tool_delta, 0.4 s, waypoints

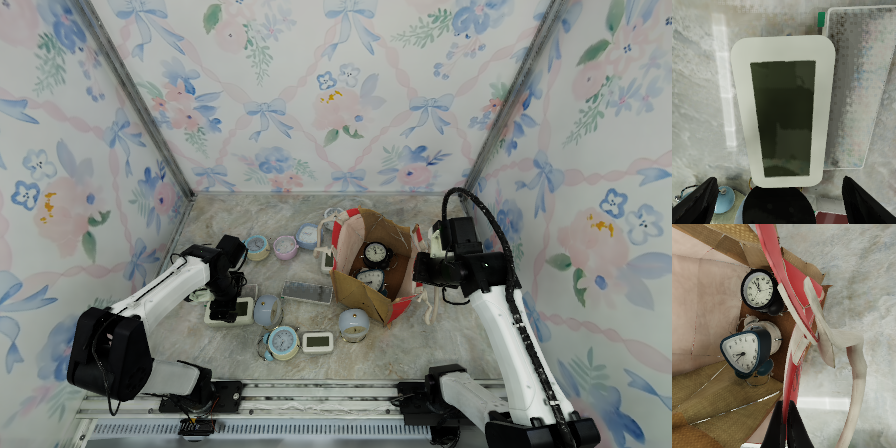R 213 637 362, -18 86 47, 96 26 -9, 3. L -294 795 340, -3 100 -1, -5 1 100, 87. Camera 884, 0 78 63, 100 0 0

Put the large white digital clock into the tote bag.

R500500500500500500497 L496502511500497498499
